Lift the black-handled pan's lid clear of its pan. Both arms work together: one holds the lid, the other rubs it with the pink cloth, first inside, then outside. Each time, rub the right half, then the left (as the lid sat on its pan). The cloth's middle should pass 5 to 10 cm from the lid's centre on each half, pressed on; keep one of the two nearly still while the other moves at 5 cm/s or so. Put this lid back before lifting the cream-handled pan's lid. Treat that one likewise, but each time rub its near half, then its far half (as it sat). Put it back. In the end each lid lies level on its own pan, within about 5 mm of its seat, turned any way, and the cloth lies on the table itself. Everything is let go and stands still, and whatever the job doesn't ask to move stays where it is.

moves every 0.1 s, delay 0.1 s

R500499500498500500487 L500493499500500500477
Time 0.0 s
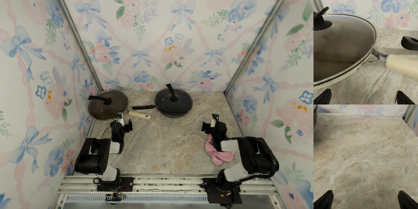C551 R606707374513546588599493489093 L446701375491533594600503509093

R500499501496500501487 L501486498500500500477
R501496501492500501485 L506471497500502503484
R501489503491500502491 L512458497501504505495
R500486504493501502495 L512463499501503505500
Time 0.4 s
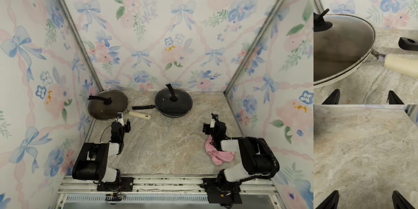C551 R606709374513551585599492490075 L447697374492534594600503507067

R502489496489501503491 L518473502498505509500
R503494488483502503491 L525484504494507513500
R503494488485502503495 L522488505495506512500
R502492484484502503492 L525485509498507514492
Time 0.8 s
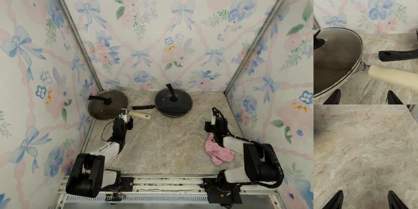C551 R607705373512560579599492490064 L455688375498534594599511499066

R502496478482502504492 L528486512499507515492
R503496477482502504495 L528487514499507515495
R503493475483502504491 L533491516500508516495
R502494472482502504491 L532494517500508517495
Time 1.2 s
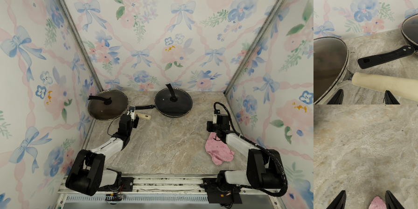C551 R607703368512573568599493490052 L467685379504536593596525487056

R501494471483502504495 L532495517500507516500
R501494469483502504491 L535491518501508516500
R501494467483502504492 L535489519502508516500
R501493467483502503500 L535489518502508516500
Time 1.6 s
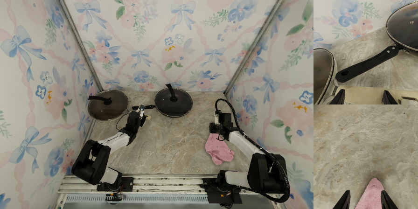C551 R607702361510582556599494490042 L478686383508538592590537477054

R501492466483503503500 L535489518501508516500
R500492465483503504500 L536488517501508517500
R501493465483503504500 L534487517501508516500
R500493464483503504500 L535487515500509516500
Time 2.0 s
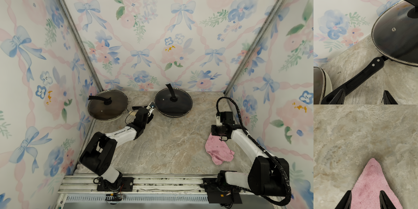C551 R608701353509590542599495490040 L491684388512539591580550468054

R499493463482503504500 L536489514499509517500
R499493465483503504500 L533489512499508517500
R499493464483503504500 L535489510499509518500
R499494463482503504500 L536490507498509519500
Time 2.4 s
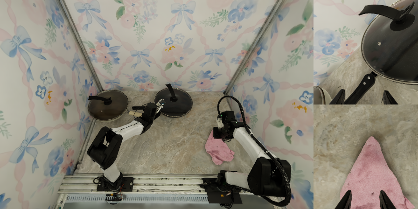C551 R608700344507596527599496488040 L504680392516541590568561460054

R498495466483503504500 L531491506498508517500
R498495469484503504500 L533493504499509517500
R498496471484502504500 L534495503499509518500
R498497474486502504500 L532496503499508517500
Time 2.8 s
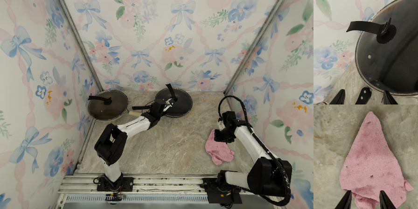C551 R607700336504599512599498487040 L517677394520545587551571452054

R498496479488502503500 L535497503499509517500
R498496482490502503500 L534498504499509517500
R499495486492501502500 L531499506500508516500
R499495489494501502500 L525504508500507514500
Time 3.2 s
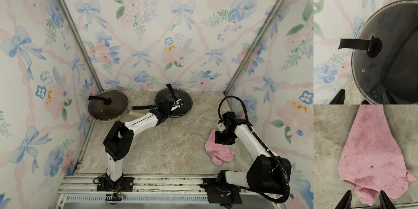C551 R607700332502600504599499486040 L529676395522548585536577447054

R499495492496501502500 L518507510500505512500
R499495494497501501500 L514507512500503509500
R500495495497501501500 L512505511500502507500
R500495495497501501500 L510502509501502505500
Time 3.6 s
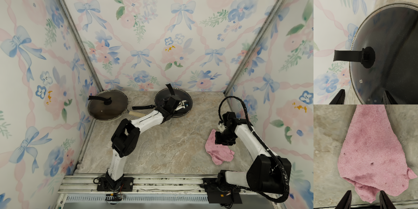C551 R607700331501600502599499486040 L535678398522551583525580445054

R500496496 L507499506501501504500
R499498496 L506499506
R499500497 L505500507
L505501509
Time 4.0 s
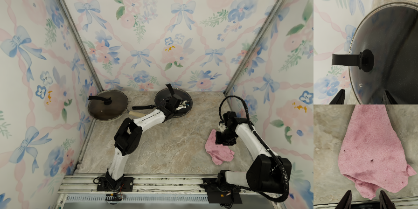C551 R607699329500600500599500485040 L537680400522552583521580444054

L504502510
L504501510
L503499507
L502497505
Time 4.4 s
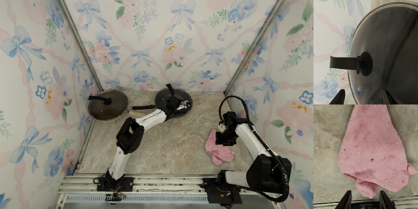C551 R607699329500600499599500485040 L539682401522552583520580444054

L502496504
L502496504
L502495504
L501496503
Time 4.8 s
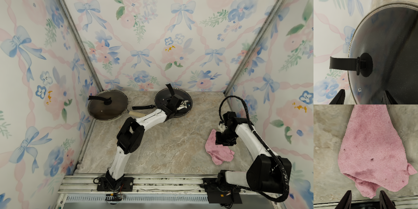C551 R607699329500600499599500485040 L539681402522552583520581444054

L500499502
hold
hold
hold
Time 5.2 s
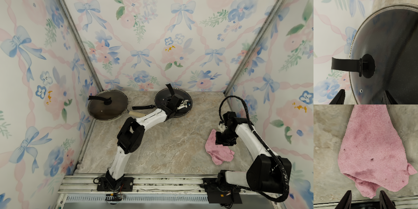C551 R607699329500600499599500485040 L539681402522551583520581445054

hold
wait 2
R501505502 L501500507501501500500
R502510503 L502501514502501500500
R503515503500499500500 L504503519503502499500
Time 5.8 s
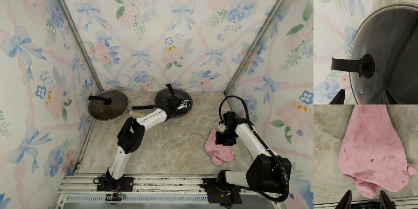C551 R607699330500600500599500485040 L540681403522551583519582445054

R504519501 L503505522503501499500
R504520499 L503504523503501498500
R503519499499498500500 L504501522503502498500
R502514499 L504497515503502497500
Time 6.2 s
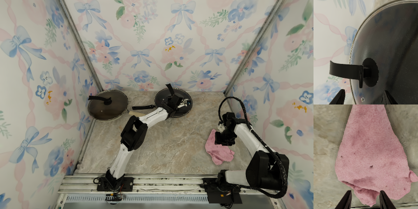C551 R608703331500600500599500484040 L540684409520550584518582447054

R502513498 L505498512502502497500
R502513498 L505500511501502497500
R502513496 L506501511501502497500
R502513496 L504504510501502498490
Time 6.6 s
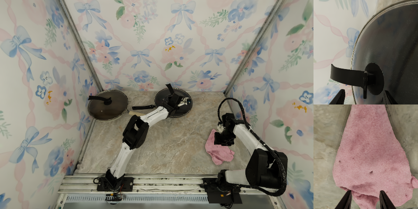C551 R608707332500600501599500485040 L542684413521548585519583448054

R502512496 L503505509500502498490
R501512495 L503504509500502498495
R501512495 L503502509501502497493
R501512494 L503503509501502498493
